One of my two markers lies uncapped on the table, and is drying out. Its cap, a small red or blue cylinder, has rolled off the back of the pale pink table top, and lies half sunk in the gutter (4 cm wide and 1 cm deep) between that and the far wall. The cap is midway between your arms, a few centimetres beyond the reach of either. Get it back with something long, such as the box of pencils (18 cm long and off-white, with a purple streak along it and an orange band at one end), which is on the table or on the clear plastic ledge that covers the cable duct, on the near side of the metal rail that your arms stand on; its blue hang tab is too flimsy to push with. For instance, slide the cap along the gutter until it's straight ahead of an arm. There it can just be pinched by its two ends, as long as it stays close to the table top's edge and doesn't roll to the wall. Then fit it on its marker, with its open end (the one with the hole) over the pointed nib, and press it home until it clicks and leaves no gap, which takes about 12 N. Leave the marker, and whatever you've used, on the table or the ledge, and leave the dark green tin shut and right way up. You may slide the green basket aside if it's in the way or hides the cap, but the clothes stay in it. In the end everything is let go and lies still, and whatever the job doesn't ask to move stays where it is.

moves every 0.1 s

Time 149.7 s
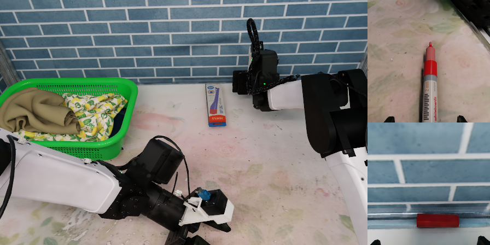C542 R543632446499537593600499501079 L512634309582550473470499405051

R508517521 L525512494
R508519521 L526511497502499498500
R505518519 L523510501503498498500
R502517516 L519510504503498498500
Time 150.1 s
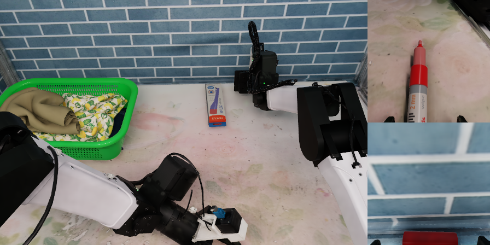C542 R545637453500537593600499500079 L517641305581551471468497405051

R500515512 L515508507503498497500
R499513509499499499500 L512506507502498497500
R500512506 L508508505
R500511504 L506510503
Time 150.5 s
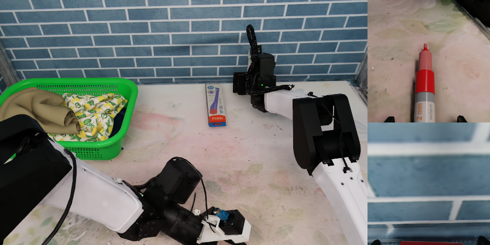C542 R545641457499538593600499501079 L520642305583549472468500405051

R501508503 L504510502500498502500
R501505502 L503510502500498503500
R501505501 L502510502500498504500
R501505500 L502510502500498504500
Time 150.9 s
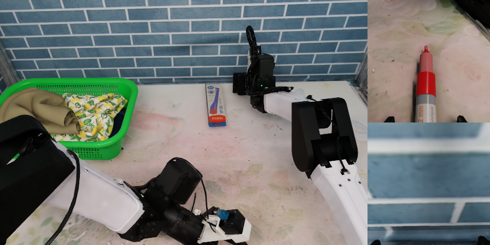C542 R545642458499537593600498501079 L520642306583547472468500405051

R501505499 L502510502500498504460
R501505499 L502510502500498504460
R501505499 L500509501500498504466
R501505499 L498509500499498504484
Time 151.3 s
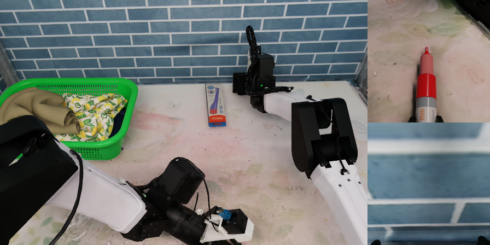C542 R545642458499537593600498501079 L521642306584547472468500405016

R501505499 L497509500499498504485
R501505499 L497509500499498504485
R501505499500501500460 L497509500500498504490
R501505499500501500460 L497509500500498504490
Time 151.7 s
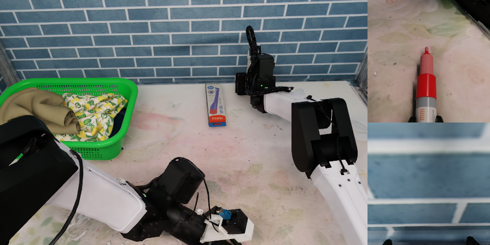C542 R544642458499537593600499502057 L521642306584547472468500405016

R501505499499501500479 L497509500500498504490
R501505499499501500488 L497509500499498504490
R502505499499501500488 L497509500499498504490
R501505499499501500488 L497509500499498504490
R501505499 L498505500499498502490
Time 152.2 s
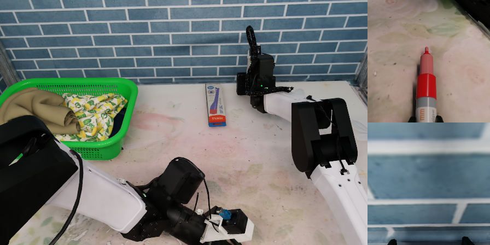C542 R545642458499537593600499502053 L521642306584547472468500405016

R501505499 L498500500
R501498500502500500490 L498490500499498498490
R500491501504500501490 L498479500498498496490
R500479502509500502490 L496468500497498493490
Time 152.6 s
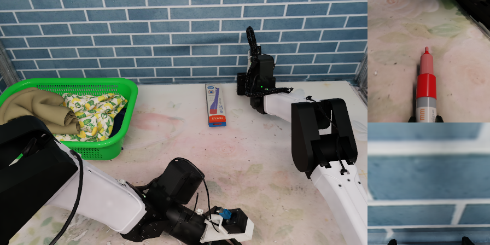C542 R545642458499535594600499501053 L521642306584547473470499405016

R499468503512500502490 L493457501497499491490
R499456502514500502490 L486451504497498490490
R498445502516500503490 L482445508499498488490
R498436497516500503490 L473447513500497488490
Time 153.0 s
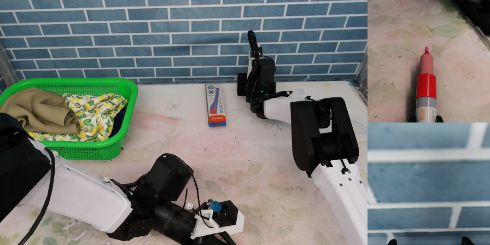C542 R545640458499528596600499501053 L517639306584548476475495403016

R498427493516500504490 L467452513500498489490
R497428496514500504490 L476461507501500490490
R496428501515499504490 L489466500502503490490
R496425498514499503490 L485469500503503490490
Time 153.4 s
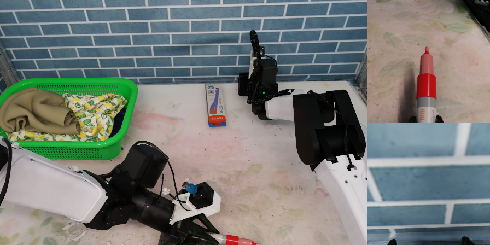C542 R545638455499526597600500501053 L508634312586547482483493402016

R497425490512499503490 L475468504503502490490
R496426492512499503490 L478467504504502490490
R496422499515499503490 L488466504505503489490
R496426505516499504490 L500468497505506489490
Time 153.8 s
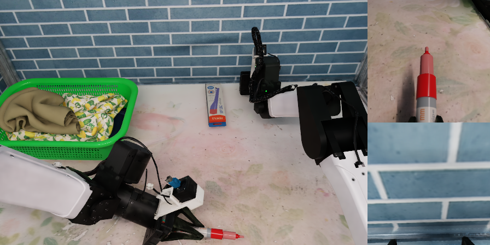C542 R546634452499526597600500501053 L501634315587548485488492401016

R496435501513499503490 L489470499504505489490
R496440497511499503490 L476471505505502489490
R496440497511499503490 L466473510505500489490
R496435501512499503490 L463475513506498489490
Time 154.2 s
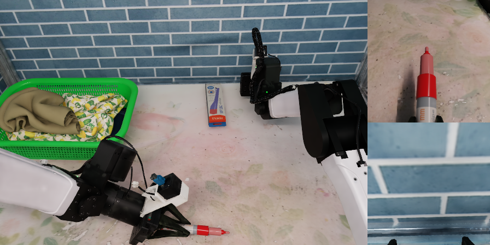C542 R546635450499528596600499501053 L493634317587548489492492401016

R496433504514500503490 L467481511507500489490
R496434504513500503490 L473486508508501490490
R496436504513499503490 L483483504508503490490
R496436504513499503490 L491488502507504491490
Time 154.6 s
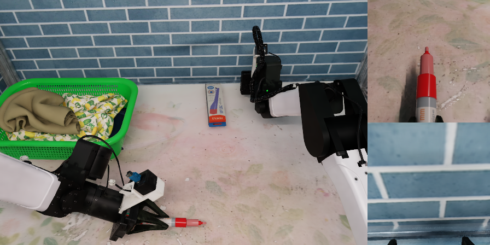C542 R546632451500526597600500500053 L484636322587548495498494400016

R496440503512499503490 L496492500506504493490
R497452502510499502490 L498494500505504493490
R497472501506499502490 L500494500505504494490
R497495500 L503492502506503495490
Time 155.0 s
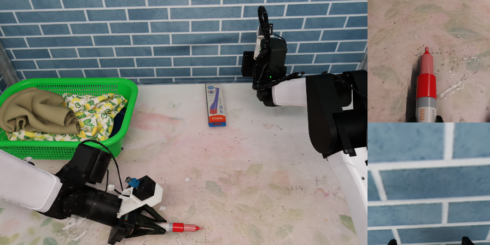C542 R546615452499513599600502500053 L483640321586550494497494400016

R498511499 L504491503506503496490
R498514499497499499490 L505490504506503496490
R498514499497500499490 L505490504506503496490
R498512500 L507491504506503497490
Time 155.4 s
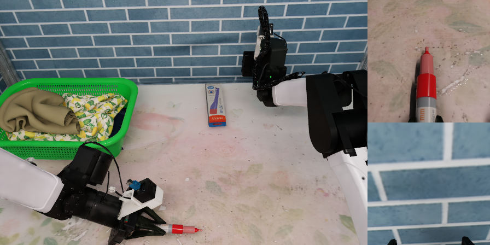C542 R546615452499513599600502500053 L482642321586551494497494400016

R498511500 L507493504505502498490
R498511500 L506494504505502498490
R498511500 L505495503504502499490
R499510500 L504495502504501498490
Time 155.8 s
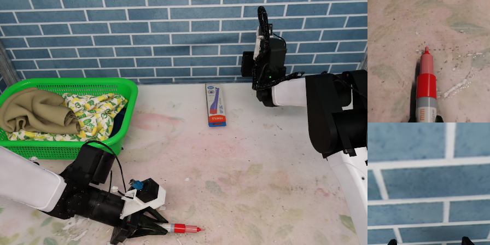C542 R545616452499514599600502500053 L483642322585552494495496400016

R500509500 L503495502503501498490
R500508500 L502495501503501498490
R501506500 L502495501502501498490
R500503500 L502495501502501498490
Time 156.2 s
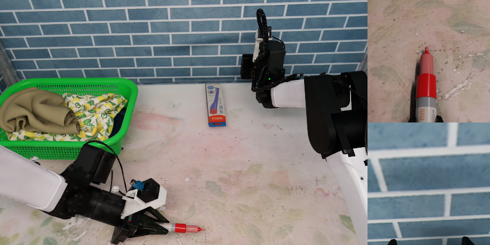C542 R545618452499516599600502501053 L484642322585552494495497400016

L502495501502501498490
L502495501502501498490
L501496501
L501496501
L501496501
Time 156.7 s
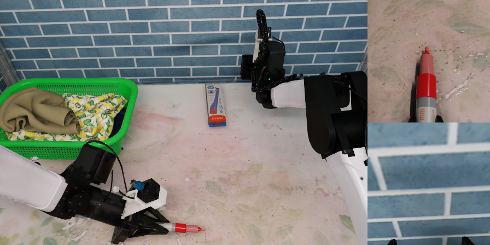C542 R545618452499516599600502501053 L484642322585552494495498400016

L501496501
L501496501
L501496501
L501496500
L501496500
L501497500
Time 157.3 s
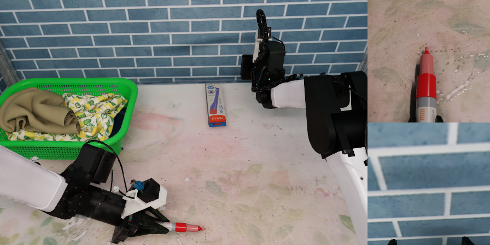C542 R545618452499516599600502501053 L484642322586552495495499400016

L501497500
L501497500
L501497499
L500497499
L500497499
L500498500
hold
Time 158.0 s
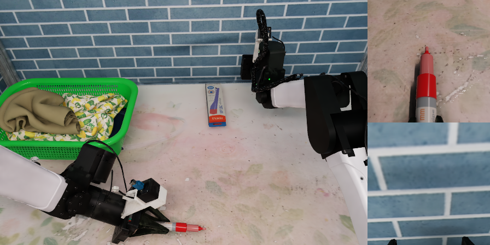C542 R545618452499516599600502501053 L484641322586551494494498400016

hold
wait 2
R500498497
R499496493
R497497482
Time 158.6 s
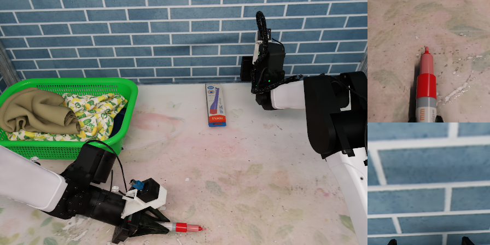C542 R545619451499516599600502501053 L484641322586551494494498400016

R495493473
R493481465501501501490
R493464463505501502490
R494457462506502502490
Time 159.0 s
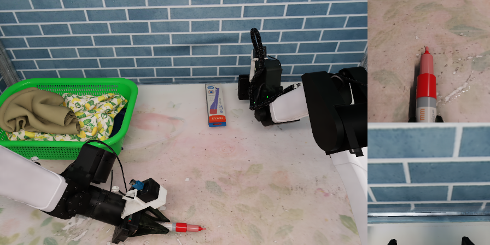C542 R542628438498526597600500503053 L484641322586551494494499400016

R495460462506503502490
R497469461504504502490
R497477460502504503490
R497481459501504503490
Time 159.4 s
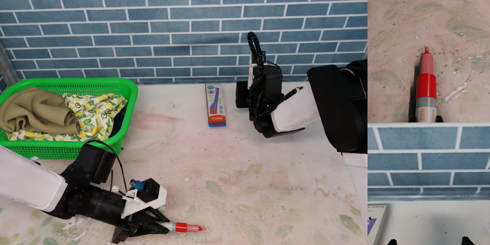C542 R539626424498528596600499503053 L484641322586551494494499400016

R498481459502504503490
R498480459502504503490
R498480459502504503490
R498481460502504503490
